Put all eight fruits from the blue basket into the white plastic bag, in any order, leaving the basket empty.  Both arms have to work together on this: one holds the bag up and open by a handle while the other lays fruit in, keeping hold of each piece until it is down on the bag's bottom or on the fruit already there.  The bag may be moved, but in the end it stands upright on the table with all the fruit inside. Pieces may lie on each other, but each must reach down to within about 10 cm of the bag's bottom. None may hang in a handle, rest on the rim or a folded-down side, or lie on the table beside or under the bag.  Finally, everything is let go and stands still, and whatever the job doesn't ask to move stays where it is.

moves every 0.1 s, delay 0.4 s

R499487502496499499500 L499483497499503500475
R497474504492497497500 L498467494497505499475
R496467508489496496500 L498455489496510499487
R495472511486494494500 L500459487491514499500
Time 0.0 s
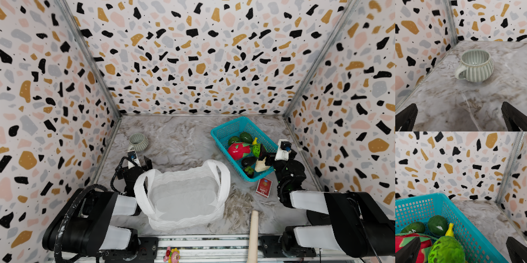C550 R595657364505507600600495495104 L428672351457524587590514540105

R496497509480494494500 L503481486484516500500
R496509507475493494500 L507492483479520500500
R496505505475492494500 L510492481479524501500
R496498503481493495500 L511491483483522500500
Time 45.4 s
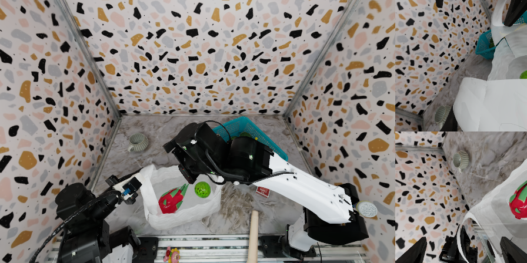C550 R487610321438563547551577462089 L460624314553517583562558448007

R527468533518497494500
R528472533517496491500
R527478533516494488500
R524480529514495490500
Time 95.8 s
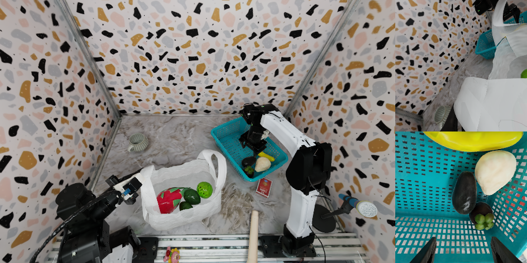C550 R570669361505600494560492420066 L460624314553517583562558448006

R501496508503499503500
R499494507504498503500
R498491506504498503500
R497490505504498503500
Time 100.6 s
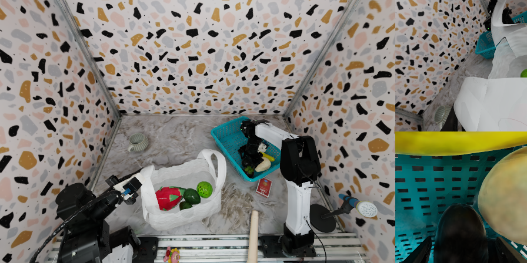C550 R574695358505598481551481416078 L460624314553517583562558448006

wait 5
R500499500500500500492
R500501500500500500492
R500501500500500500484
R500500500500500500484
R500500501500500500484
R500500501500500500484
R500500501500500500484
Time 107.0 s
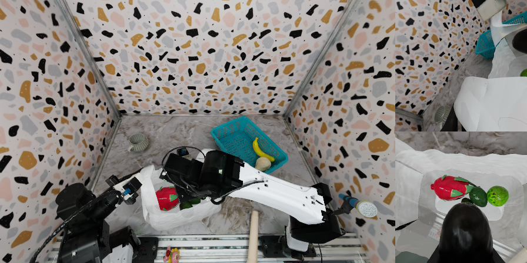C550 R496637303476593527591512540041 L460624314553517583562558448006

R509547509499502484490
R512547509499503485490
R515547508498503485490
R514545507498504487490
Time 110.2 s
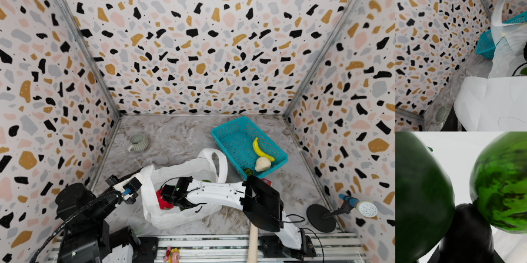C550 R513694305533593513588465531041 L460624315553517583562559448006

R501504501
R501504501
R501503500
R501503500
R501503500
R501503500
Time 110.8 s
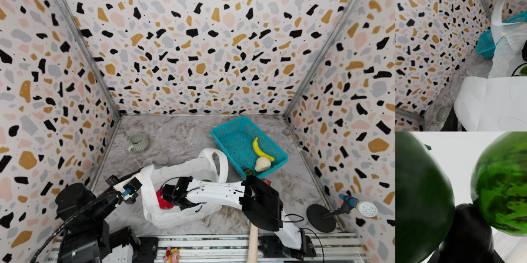C550 R514694306533593514588464531041 L460624315553517583562559448006

R501503500
R500503500
R500503500
R501503500
R500503500
R500502500500500500521
R500500500500500500521
R495489499499499503514
R488479496498498506500 L499502500
R477461495497495513500 L499502500
R467443494496491520500 L499502500
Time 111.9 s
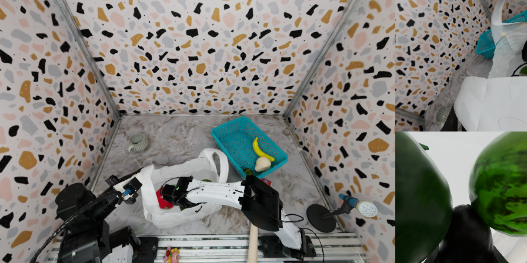C550 R515694307536592515587461531059 L460623314554516583561560448006

R462428492496489525500
R471434493498491522500 L501498500502501502494
R472428491498490524500 L501497500503502502494
R475427489498489524500 L501496501504502503495
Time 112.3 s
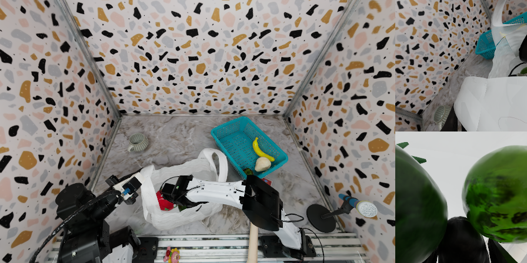C550 R512691307532594514588465533060 L460624315553518583564556448006

R472419488498487527500 L501496501504501503495
R478430489499490523500 L500496501504501503494
R481425488500491523500 L499497502504500503495
R483423488500492523500 L499497502503500503495
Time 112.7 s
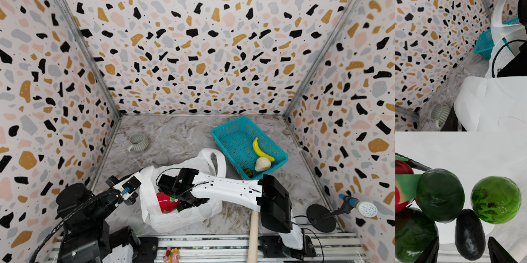C550 R504677307513598515590482539060 L460625314553518583564554446006

R483413488501492525500 L498497502503499502495
R488425488501493522500 L498498502503499502495
R492421487502494522500 L498498502502499502495
R494418488502495522500 L498500502
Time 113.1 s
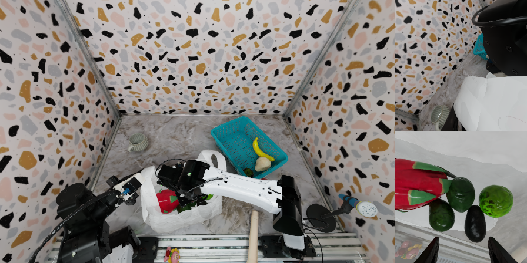C550 R498663307496599516589496545060 L461624314554518582563555446006

R494430488502496520500 L498501501
R496424488503496522500 L498501501
R498423489504497523500 L498501501
R494410492506498529500 L498501501
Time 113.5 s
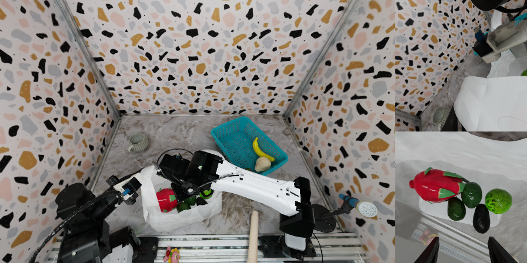C550 R494647307480596519588509547060 L461624314554517582562557447006

R496424491505497525500 L498501501
R498430494507498526500
R496433499510498528500
R495432511514497531500
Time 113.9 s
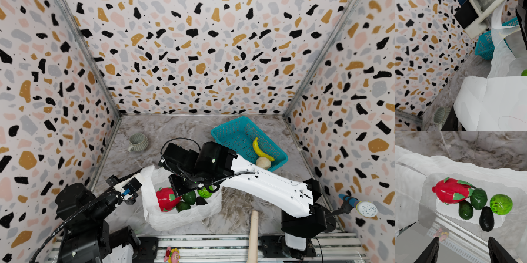C550 R491632308466591523586520547060 L461624314554517582562558447006

R495429522519497534500
R500430532521496529500
R504430535522494524500
R505431533522493520500
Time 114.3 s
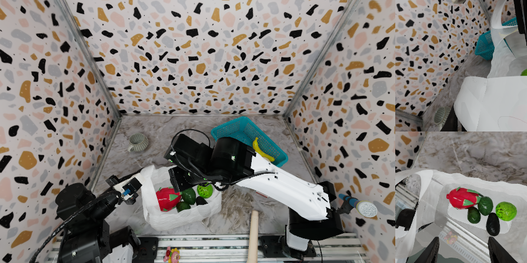C550 R491623308454585527583529548060 L461624314554517582562558447006

R514440528520492514500
R521444523518490509500
R524446520516490507500
R528450516515490505500
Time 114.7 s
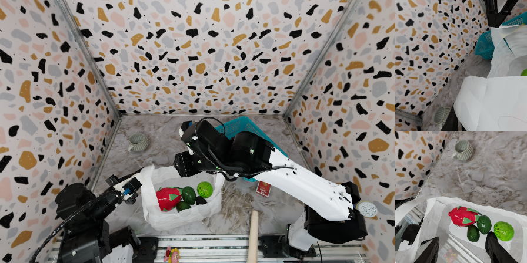C550 R493616322444573540579532552060 L460624315554517582562558447006

R532454512514489503500
R533460508512489501500
R537463504511489500500
R538466501510489499500
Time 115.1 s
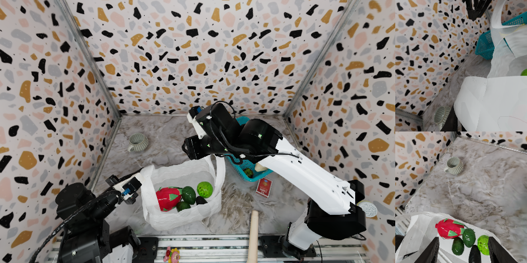C550 R501613335446571546579525555060 L460624315554517583562558448006

R537468498510489499500
R537474497509490499500
R536481495507490498500
R534484495506490497500
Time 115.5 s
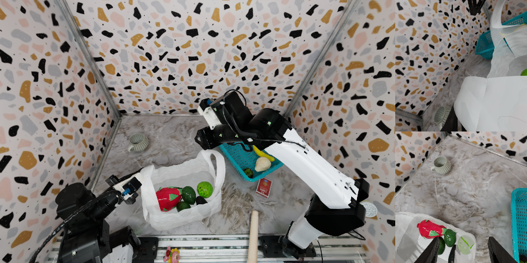C550 R512615344452574547580515558060 L460624315554517583562558448006

R533486495505489497500
R533489494504489497500
R532490493504489498500
R530491491503489498500
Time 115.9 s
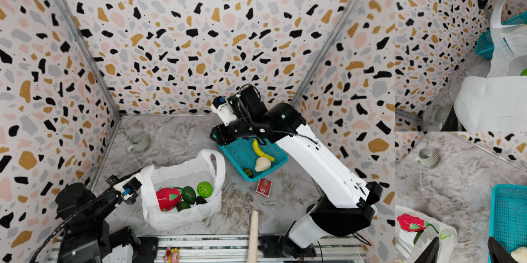C550 R526618348459579546580506560060 L460624315554517583562558447006

R528492491502488498500
R526493491502488499500
R526497491500488499500
R525501490499488499500
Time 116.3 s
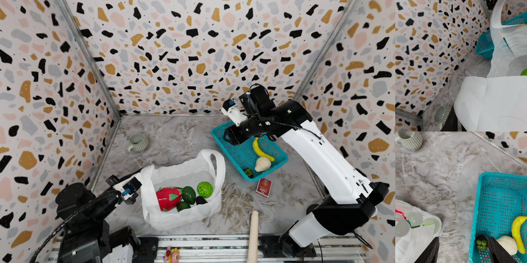C550 R539625352467585541579501561060 L460624315554517583562558447006

R522501491498487500500
R519505490496487501500
R517509491494486501500
R515514491491486501500
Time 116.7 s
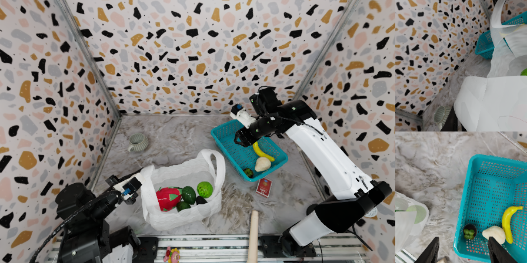C550 R551632353473590534577499564060 L460624315554517583562558447006

R513519491489486502500
R512520490487486504500
R509517489488487505500
R507518489488487506500
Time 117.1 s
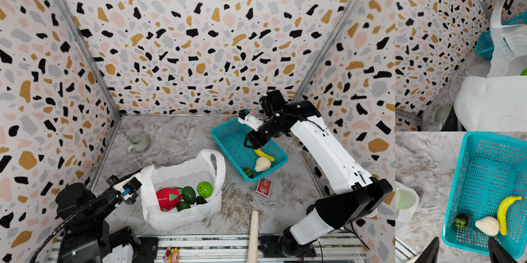C550 R562640353476595522573502568060 L460624315554517583562558447006

R505519489487487507500
R504517489488488508500
R503517491489490508500
R501513491491491508500
